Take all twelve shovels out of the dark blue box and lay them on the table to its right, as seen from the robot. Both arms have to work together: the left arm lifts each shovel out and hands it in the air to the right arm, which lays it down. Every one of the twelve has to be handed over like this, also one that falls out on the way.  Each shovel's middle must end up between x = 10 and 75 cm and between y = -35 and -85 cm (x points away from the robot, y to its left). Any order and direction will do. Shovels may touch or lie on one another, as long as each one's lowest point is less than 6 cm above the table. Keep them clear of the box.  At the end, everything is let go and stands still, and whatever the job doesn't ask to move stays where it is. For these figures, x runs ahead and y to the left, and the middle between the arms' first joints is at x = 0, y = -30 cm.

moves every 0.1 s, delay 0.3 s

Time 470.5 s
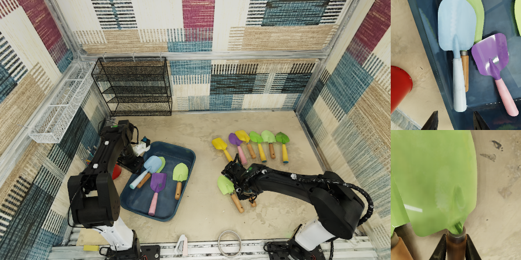C549 R560712339523594526593471521022 L437691353500600497586499450043

R499498500 L516515512512493520492
R497490498 L508514515515491520489
R495483496 L502513518516490518492
R495483497 L497508515513491513495
R494480498 L493508513510493509500
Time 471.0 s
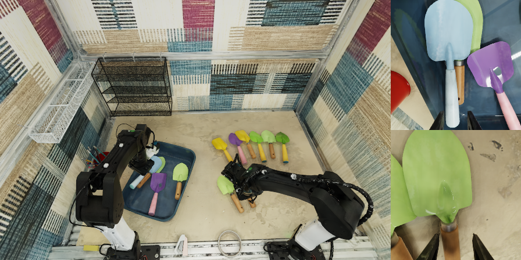C549 R560712339524594526593471521041 L444697354484599501585514449027

R496480497 L492511510507495506500
R496479497 L492515506504497504500
R496481498 L493515504503498503500
R497483498 L494512504503498502500
R497484498 L495510505503499502500
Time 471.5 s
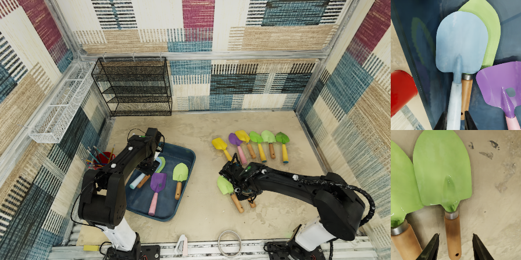C549 R558708337524594525593470522041 L444701358472595510585530457022

R497484498 L495510504502499502500
R497484499 L494511503
R497485500 L494510502
R498488500 L494507501
R498491501 L494505501
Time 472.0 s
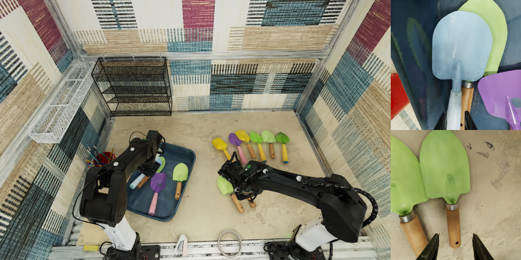C549 R557704336525594525593470522041 L443705359471595511585531458022

R498492501 L494504500
R498492502 L494504500
R498492502502500502500 L494504499
R497493502 L495502500
R498496501 L497501500
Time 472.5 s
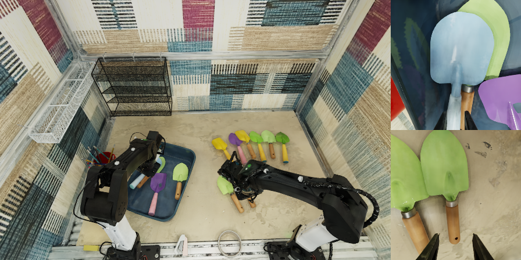C549 R557702336525594524593469522041 L443706359471595512585532458022

hold
hold
hold
hold
hold
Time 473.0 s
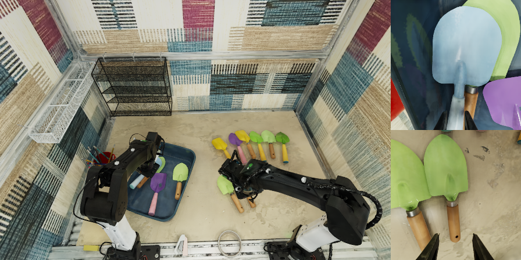C549 R557700336523594526593471521041 L442707359469594512585533459022

L499503500
L498505501
L498505501
L499507502
L499508502
L499510502
L498510502
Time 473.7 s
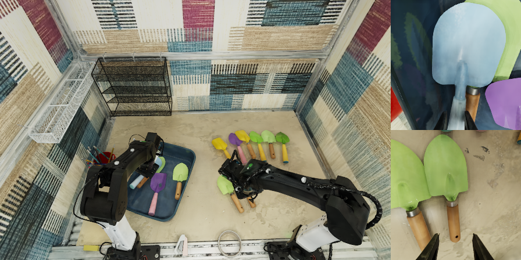C549 R557700336523594526593471521041 L441708359469594512585533459022

L498507502
L499505502
L499505502
L499505502
L499504502
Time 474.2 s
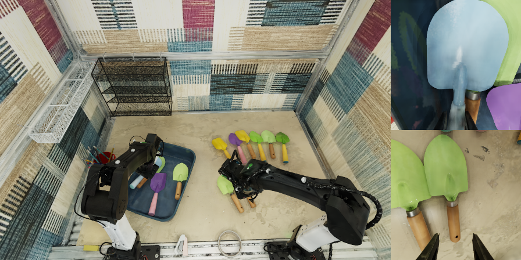C549 R557700336523594526593471521041 L441710359469594512585533458022

L499504502
L499504502
L499504502
L499504502
L499504502
L499504502
L499504502
L499504502
R499490502500500503500 L499502502501499500478
R497479503499501505500 L499500502501499500478
R495474505499501510500 L498499502501499500482
R492473506499501515500 L498499502501499500482
R493481505497500517500 L501496501501499500482
R491487505496499519500 L504492501
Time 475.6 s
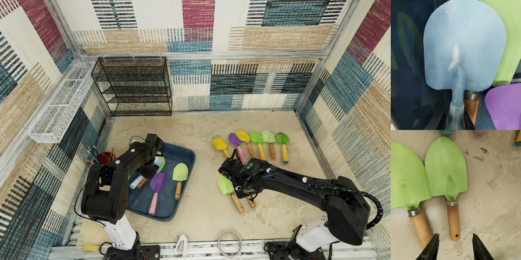C549 R556698337522594527594472521041 L441710359470595512584533458018

R486489507496499520505 L507483500
R482489509497499522505 L510473499
R480488510498498523505 L510459499
R480487510499498524500 L508446500
R483489508500497519500 L506453499
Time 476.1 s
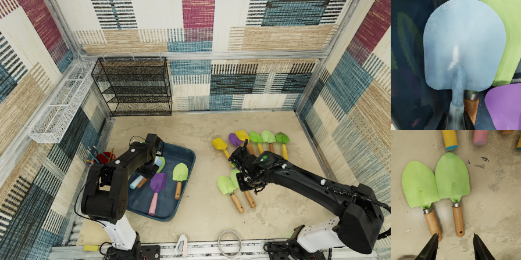C549 R555692339505597524598490517045 L441710359470595511585532458018

R483489507500497519500 L505449497
R483491507499497520500 L504446493
R486493506499498516500 L505453494
R486492506499498518500 L508452495502500498490
R484491507499497520500 L511454493501499496490
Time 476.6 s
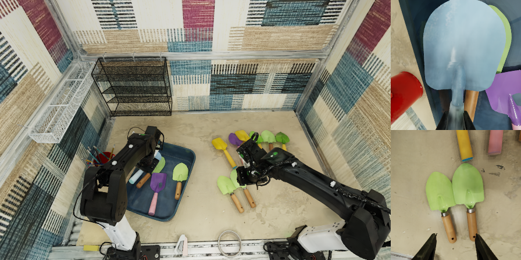C549 R551689342485596523598511516048 L442699361469595511585532459018

R483489508499498523505 L519457495500499490490
R483487510500498524505 L528463497499498484490
R480486509501497524500 L536474497497498478490
R479485509501497525500 L541484497495497474490
R479484510501497525500 L544489497494497472490
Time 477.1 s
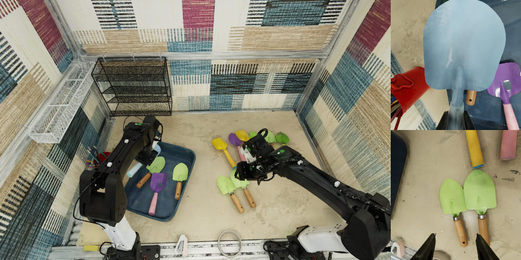C549 R548687346468592522595530513051 L444686363473595512587530461018

R480483511501498526500 L546488498494497470490
R480481511501498526505 L546485501495497469490
R480481511502498527505 L546483502496496469490
R480480511502498527500 L546482502496496469490
R481479511502498527500 L547481502496497468490
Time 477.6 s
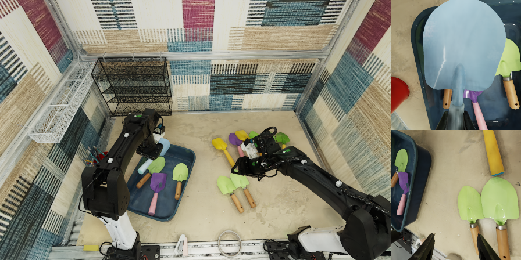C549 R544684349448582521585551511054 L456683365499600507593504463018

R481477512502498527500 L548480503496497468490
R481477512503498527500 L548478505497497467490
R482478512502498527505 L549477507498496467490
R482479512502498526505 L550475508499496466490
R483478512502498526505 L549475509499496466490
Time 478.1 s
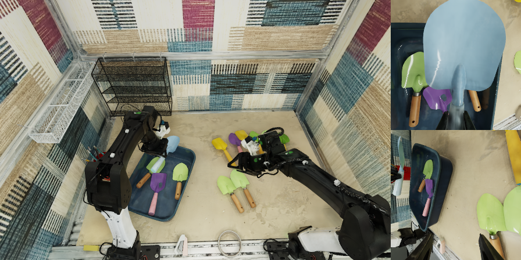C549 R539681353429567522569572508057 L469683367530595502591472469018

R483479513502498526500 L549477507498497466490
R483480512502498526500 L549479506496498466490
R482480512503498526500 L549479506496498466490
R479480512504498526500 L550476507497498466490
R477480511505498526500 L549474507498498465490
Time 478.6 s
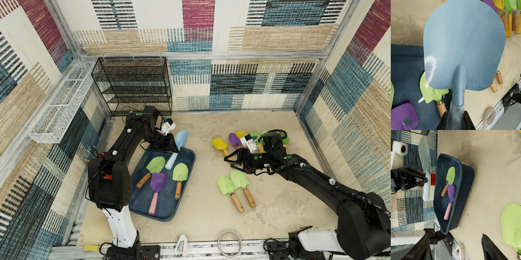C549 R534677356415547523549587505064 L483680371559580503579443476018

R475481511505498526500 L551472507498499465490
R471480508506498526500 L551470507499500464490
R467479507507497520500 L550466508500500464490
R464478508508497514500 L548463509501500464490
R465478510509498510500 L536461507503502472490
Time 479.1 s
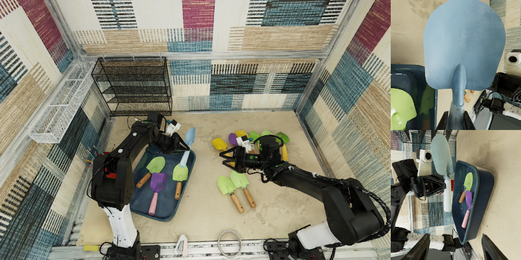C549 R527678361407525526525597499064 L495681374582558505558419487018

R468480513510500507500 L525458505506504480490
R473484513509500505500 L516459503508505486490
R482487510507501504500 L513467498506506490490
R485489509506500504500 L511472495505506492490
R487490508506500503500 L510476493504506494490
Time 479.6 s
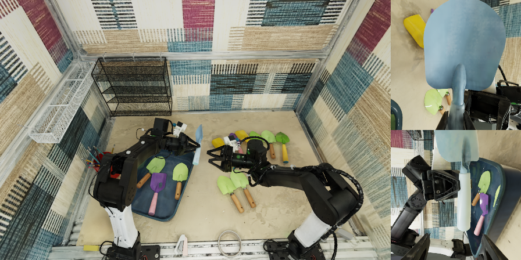C549 R514676363404513523514599501064 L506679378594534509535406493018

R486491507506499503500 L508478493504505495490
R487491505506499503500 L506481495504504496490
R488492505506499503500 L504483498504502497490
R489492505506499503500 L501486500504501499490
R488492505506499503500 L500489500504500500490
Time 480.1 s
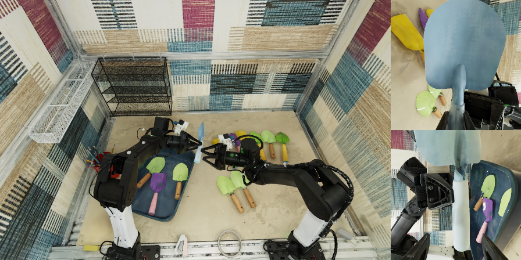C549 R508676365404512525513599501064 L508676378596528507529405492018

R489491505506498503500 L500494500
R492491504506498503500
R495490503505498503500 L500505500
R497491502505498503500 L499506500
R497491502505498503500 L499506500
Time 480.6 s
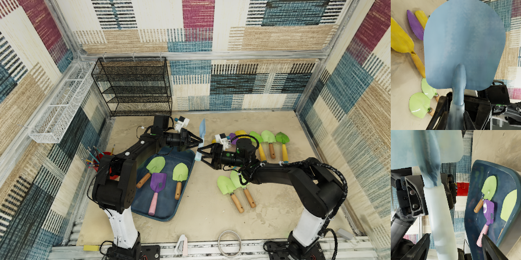C549 R505676366404513525513599502064 L509671377596526506526404487018

R497491502505498503500 L499506500
R497491502505498503500 L499505501
R497492501505498503500 L499505501
R498494500504499502500 L500504501
R499497499503499501500 L500504501
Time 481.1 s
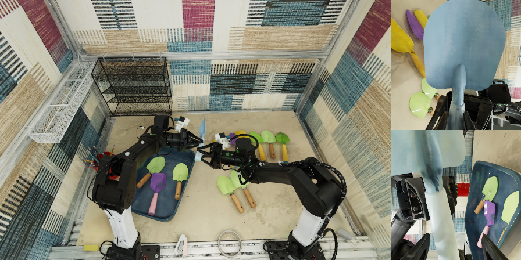C549 R505676366404512525513599502064 L509671377596526506526405486018

R500498499 L500504501
L500503501
L500503501
L500503500
L500503500
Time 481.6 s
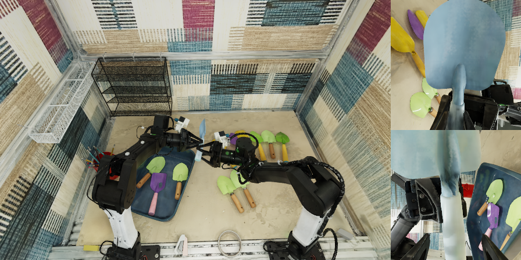C549 R504674367404509525511599506064 L509671377596526506527405486018

L500503500
L500503500
L500503500
L500502500
L500502500
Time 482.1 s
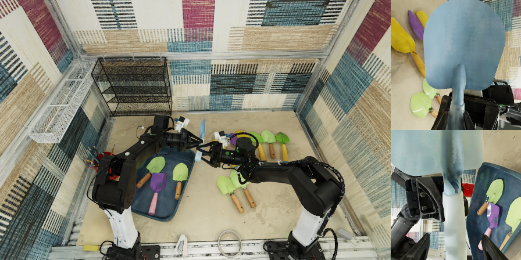C549 R504674367404509525511599507064 L509671377596527507527405486018

L500502500
L500502500
R500501500499500500460 L500502500
R500501500499500500460 L500502500
R500501500499500500460
R500501500499500500475
R500501500499500500477
R500500500499500500477
R500500500500500500477
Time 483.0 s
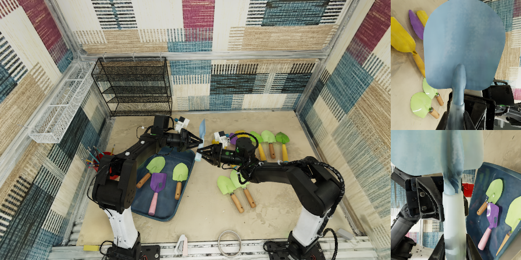C549 R504674367404509525511599507023 L509671377596527507527405487018

L500501500500500500526
L500501500500500500526
L500501500500500500522
hold
hold
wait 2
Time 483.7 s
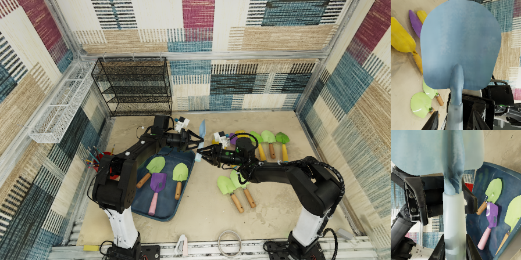C549 R504674367404509525511599506023 L509672377596527507527405487042

R514499496500500499490 L488498498500500501500
R527500491500500497490 L476495496499500502500
R537504484500499491490 L472496490499501506500
R543503481501498486490 L469494486499500510500
R541505476502496480490 L477493480500501514500
R540514472501495476490 L483495475500501519500
R540527468498495472490 L485497472500501522500
R541532468496495470490 L485498473501500524500
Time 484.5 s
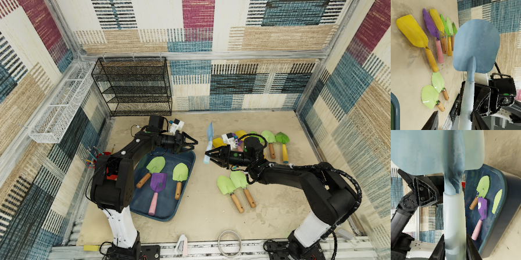C549 R514675364405518525519598505023 L502675376594533506534406490042

R542531468496495469490 L485500472501500525500
R543526470497496469490 L485501472500500526500
R544523470498496469490 L484502473500500526500
R545523470498496469490 L483502474499499526500
R547523470498496468490 L482501474500499526500
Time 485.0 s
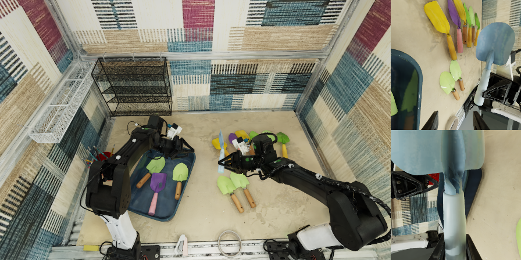C549 R528682355414547521549587505023 L497679367583556504556418492042

R548523470497496468490 L482501474500499526500
R549521469497496468490 L481501474500498526500
R549520470498496469490 L480502474499498526500
R550518470498496469490 L478504473498497527500
R550518471498496469490 L477505472498496527500
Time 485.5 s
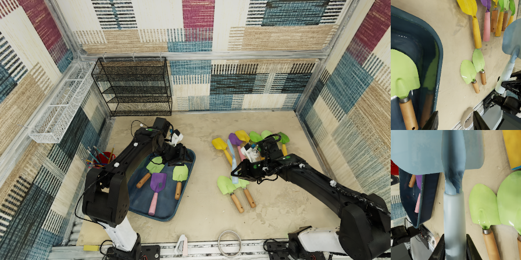C549 R543690347435574517576565505023 L494683358563578502578438492042

R550518470497497469490 L476505472498496527500
R551519469497497468490 L475505471498496527500
R551521468496497469490 L474506471497495528500
R549524466495497469490 L474506471497495528500
R538519472495497476490 L477502478498495521500
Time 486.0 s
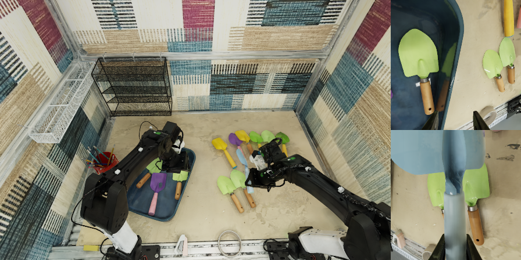C549 R558696340464592515593536507023 L491687350538593500592463491042

R531520476496498481490 L476502479498495520500
R526520481498498485490 L476501480498495520500
R523521482498499487490 L477501480498496519500
R517519487499499491490 L481499483499497515500
R511515492500499494490 L482497488499497511500
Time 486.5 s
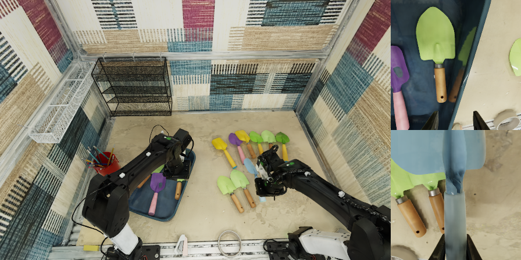C549 R570703333489599511599510509023 L488691343514599499599486492042

R509514493500499495490 L484496492499497508500
R508513493499499496490 L486495493499497506500
R507513492498499496490 L487494493499498505500
R507514491497499496490 L488494492499498505500
R508514491497499496490 L490494493499498504500
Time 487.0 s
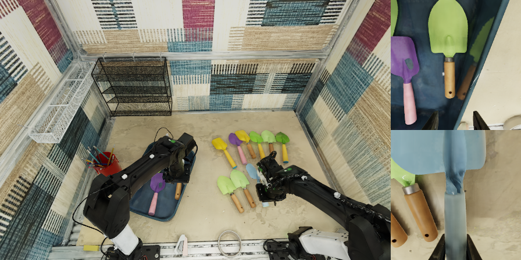C549 R573709331495599511599504510023 L485692341504600499600496493042

R508513490497499496490 L493495495
R508510490497500496490 L496495497
R508507490497500496490 L498497499
R508506490497500496490
R508505489497500496490
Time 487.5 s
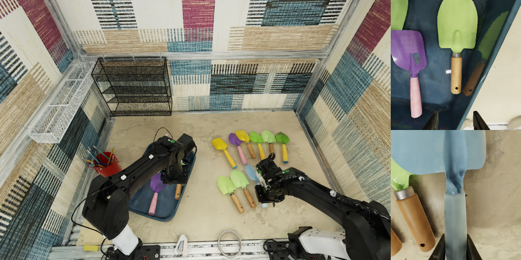C549 R573713331495599512599504510023 L482691339499600498600500495042

R509506489497500496490 L502500501
R509505488496500495490 L502500501
R508504490497500496490 L501500502
R505501493498500497490 L501500502
R503501495 L501500502
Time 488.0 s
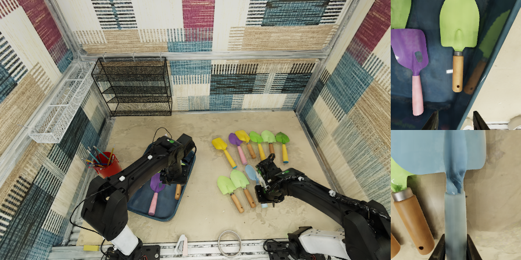C549 R573714331496599512599503510023 L482691338499600498600501496042

R502500497 L502500501
L502500501
L502500501
hold
hold
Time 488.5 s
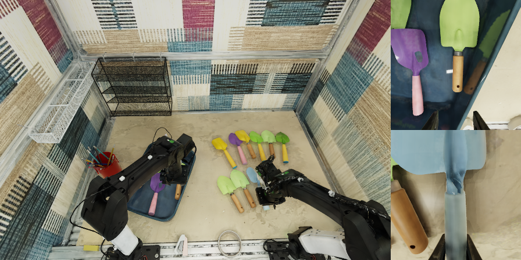C549 R575714329499600510599500511023 L482691338499600498600501496042

hold
hold
hold
hold
R499500500500500500519 L496507507500500491496
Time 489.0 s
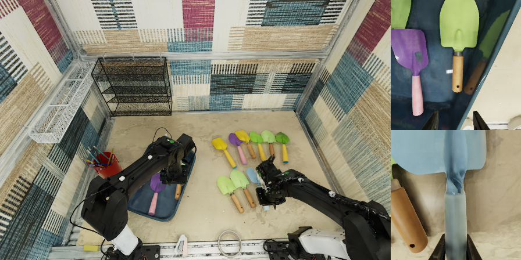C549 R575714329499599510599500511023 L482691338499600498600501496042

R499500500500500500520 L492513514499500483500
R499499500500500500517 L488519517498501477492
R500498500 L490520518499503473494
R500490499 L503525514500505475494
R500482498 L512530510502506478500
R499483499 L515523506502506485500
R498478500 L516525503501505490500
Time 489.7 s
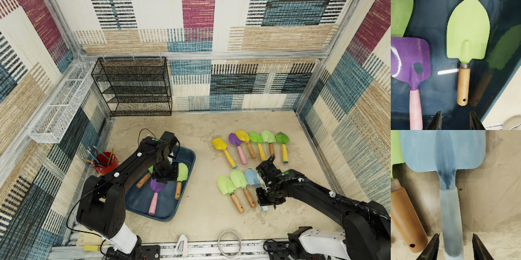C549 R575714329499599510599500511041 L476697344518598496598482501034

R499478499 L515524503501504494500
R500476498 L513527500500503496500
R500478498 L511526498499502497500
R500482497 L510522497
R501487497 L509517497
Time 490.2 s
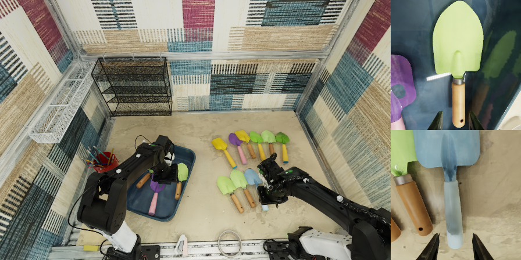C549 R575708328499599511599500511041 L479705346531595497595469498032

R500491499 L507515497
R500493500 L507515496
R499494502 L506516495497500499500
R499494503 L506517494497500499500
R498494503 L506517494497500499500
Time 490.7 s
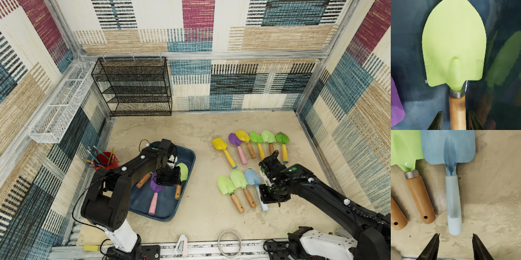C549 R575703327499600510599500511041 L481710347532595499595468496032

R498495504 L504514494497500499500
R498496503 L503511494497500499500
R499498501 L502509494497500499500
L502509493497501499500
L502509492497501499500
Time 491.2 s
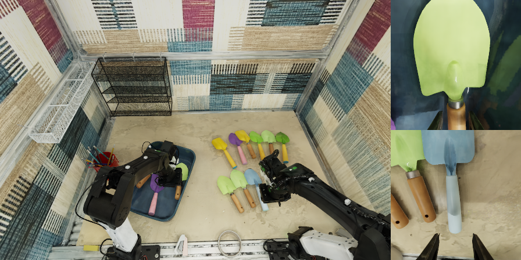C549 R575702328499599510599500511041 L483713347533595499594467496032

L502509492496501499500
L501507493497501499500
L502504496
L501501498
hold
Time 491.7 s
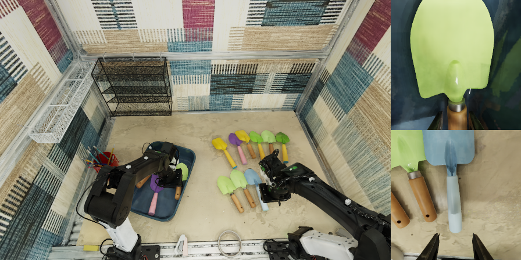C549 R575702328499599510599500511041 L483715346533594497594467496032

hold
R496488504500500504500 L501500500500500500468
R492476507500500507500 L501501500500500500468
R485472511500500513500 L500501500500500501478
R481477512499500517500 L499501500500500500478
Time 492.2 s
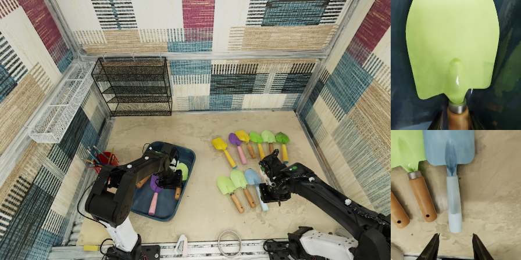C549 R575701328499599510599500511041 L483716346533594496594466496027

R479486510497499520505 L496497501500500500478
R475490511497498522505 L493493502
R471489514498498524506 L491484502
R468487518500498526500 L489475503
R467485521501498527500 L491460504
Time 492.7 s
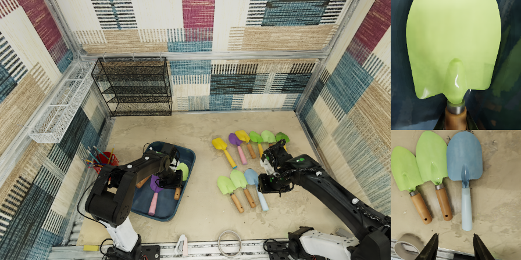C549 R570692333484598513599515508044 L483716345534594496594466496022

R467484522502498527500 L494447506
R474487517502498521500 L497454505503500499490
R473486518503498521505 L497453502
R473484519503498523505 L495454497
R478486517503499519500 L495461497
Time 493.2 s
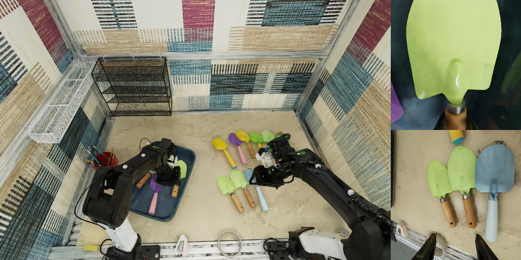C549 R561688339460591511591540507049 L482708347533594495594466496022

R476485519503499521500 L497457500502500498490
R474483520503500523500 L498455501502500497490
R471481524503500526500 L504456507502500491490
R470479526503500528500 L510458514504500486490
R469478525503500529507 L517467518504500480490
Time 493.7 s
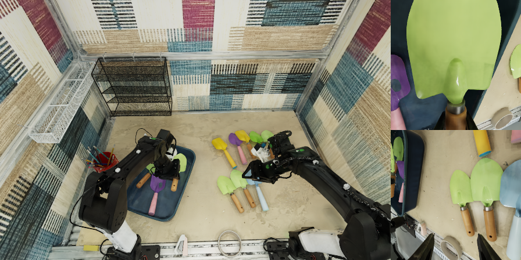C549 R554685343442581511582557508053 L482696347534594495594466496022

R469478525503500529507 L522473521504501476490
R470478524503499529506 L527477525504501473490
R470481522502499529500 L529478531506501472490
R471482521502499529500 L531475535508501470490
R471481520502499529500 L532471537510501469490
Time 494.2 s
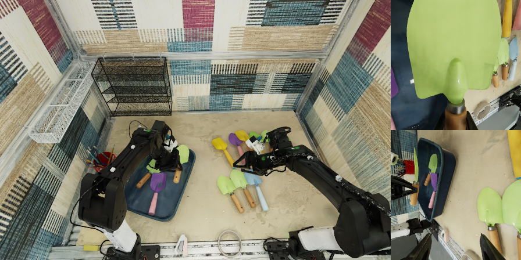C549 R544679352423562514563577508060 L486686352550586496586450497022

R469480518504498529500 L532469538510500468490
R466480516505498529500 L532468538510500468490
R463482512506497529500 L531468538510500468490
R463482510506498529500 L530469537509500468490
R462482508507498522500 L529470536509500468490
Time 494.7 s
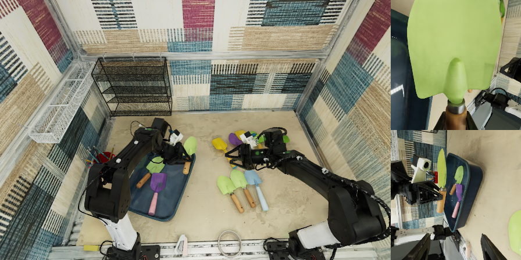C549 R534676360408536517538593504062 L497682362575566499566425495022

R462480507508498515500 L528472534508500468490
R464480507509499510500 L520475525507501476490
R469483509509501507500 L512476517507502484490
R475487511508502505500 L506476510508502490490
R484492509506502504500 L504480506507502493490
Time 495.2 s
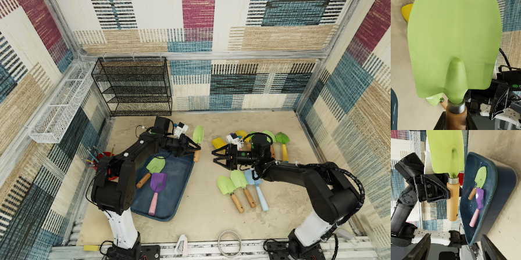C549 R518677363402515515516599503062 L507678374592538505538408494022

R487494508505502503500 L502484504506502495490
R488495506505501503500 L502487503505501496490
R488496505505501502500 L501489502504501497490
R489496504505500502500 L501492502503501498490
R490496504505500502500 L500495501
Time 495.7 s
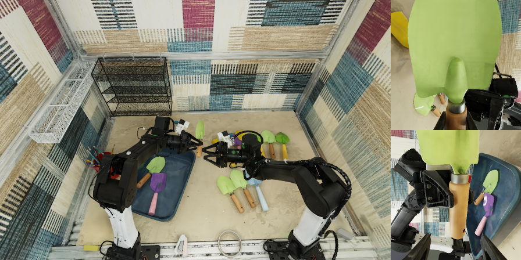C549 R509675365402512515513599505062 L509675377596529506529405491022

R491496505505500502500 L500496500
R490497504504500502500 L500497501
R492497503504500502500 L500497501
R494498502504500502500 L500497501
R497497502504500502500 L500497501
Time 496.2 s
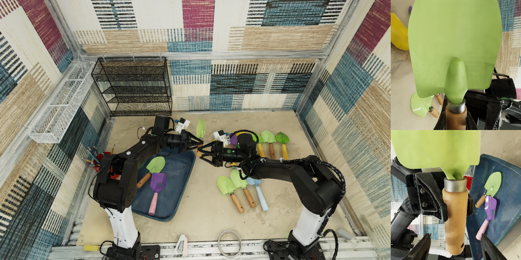C549 R505674366402511516513599506062 L509673377596526505527404489022

R499497502504500502500 L500497501
R499496502505500502500 L500497501
R499496502505500502500
R499496502505499502500
R499496501504499502500
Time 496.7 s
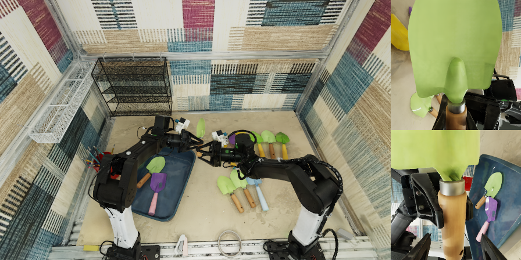C549 R504675366402512516513599506062 L509673377596526505527404488022

R499497501503499502500
R500497500503500501500
hold
hold
hold
